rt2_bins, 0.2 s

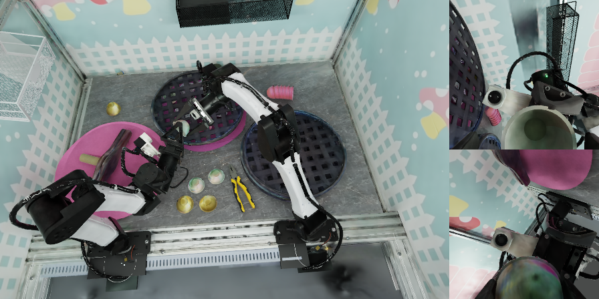R 314 71 200, -48 82 -31, -60 -56 -57, 56. L 297 83 195, 94 -33 11, -16 -14 98, 90. Camera -139 -50 899, 46 -1 -89, -6 -100 -2

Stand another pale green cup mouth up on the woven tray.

0 128 128 128 128 128 128 131 132 132 130 127 127 130 4
